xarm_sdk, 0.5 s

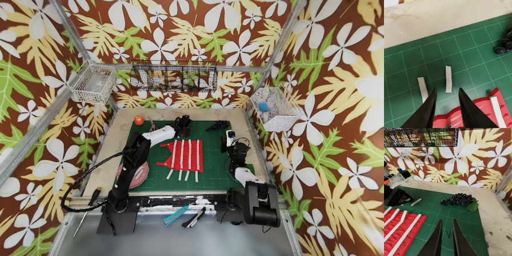R 344 -283 156, 95 24 -21, 24 -97 0, 20. L 461 -44 53, 54 -20 -82, -32 -95 2, 37. Camera -119 -60 880, 60 -3 -80, -2 -100 2
right.set_servo_cartesian([344.0, -282.8, 156.2, -178.9, -77.9, 12.9])
right.set_gripper_position(176)
left.set_servo_cartesian([460.7, -44.0, 52.6, 178.3, -34.9, -18.0])
left.set_gripper_position(325)

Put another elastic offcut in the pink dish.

right.set_servo_cartesian([344.0, -282.7, 156.1, -178.7, -77.8, 12.7])
right.set_gripper_position(172)
left.set_servo_cartesian([469.7, -48.6, 19.5, 180.4, -34.1, -18.1])
left.set_gripper_position(320)
